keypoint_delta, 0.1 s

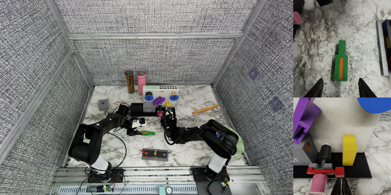R 144 800 486, 1 37 93, 100 0 -1, 3. L -47 815 377, 71 70 1, 2 0 -100, 55. Camera 887, 0 78 63, 100 1 0

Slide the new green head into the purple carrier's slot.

R500500500505500500496500500 L503506502501501496502499505
